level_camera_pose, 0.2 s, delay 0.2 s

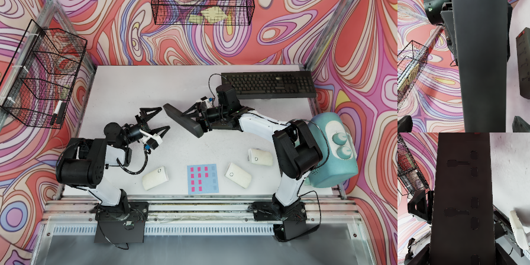R -54 761 447, -96 27 -8, 28 90 -32, 56. L -144 758 453, 88 -7 47, 22 93 -28, 92. Camera 945, -1 89 46, 100 1 0
R487690362404527492528590468056 L464690363588493547522593472092

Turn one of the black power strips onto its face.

R485686363403522495523593471015 L465690365587493548523593472092
